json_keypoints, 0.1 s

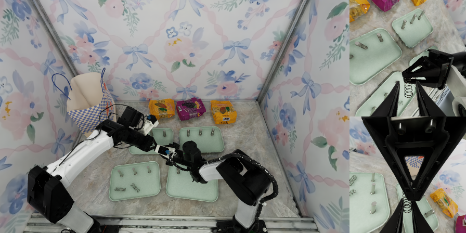R 317 37 151, 45 88 -12, 83 -36 42, 17. L 316 54 189, 20 -52 -83, -60 -73 31, 32. Camera -103 -56 878, 64 1 -76, -3 -100 -3
{"right": {"points": [262.5, -68.7, 165.5, 301.5, 44.0, 142.8, 331.8, 30.6, 158.2]}, "left": {"points": [292.2, 116.0, 288.6, 300.8, 34.7, 197.1, 332.1, 72.6, 180.9]}}

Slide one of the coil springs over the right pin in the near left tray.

{"right": {"points": [263.9, -69.7, 166.1, 307.9, 41.5, 151.5, 325.8, 32.9, 153.6]}, "left": {"points": [296.8, 114.8, 287.0, 303.8, 33.3, 195.3, 336.0, 71.7, 178.8]}}
